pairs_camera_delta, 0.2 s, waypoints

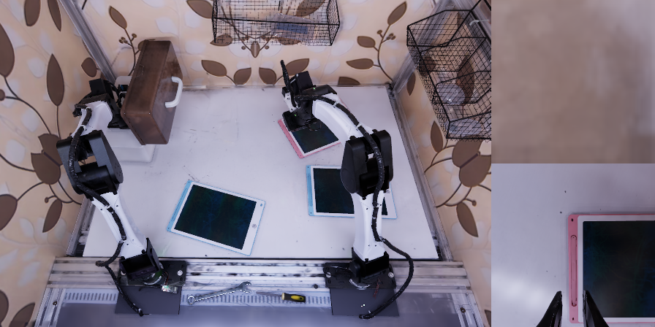R 166 -136 1020, -12 17 98, 93 -33 17, 17. L -405 -146 1045, 7 4 100, 100 1 -7, 70. Camera 917, -2 -49 -87

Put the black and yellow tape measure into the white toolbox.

R: position x=+0 y=+0 z=+0 rotation rx=-0.1 ry=+0.0 rz=+0.0 grip=-1 | L: position x=-4 y=+33 z=+10 rotation rx=-5.8 ry=-1.7 rz=+1.2 grip=-6
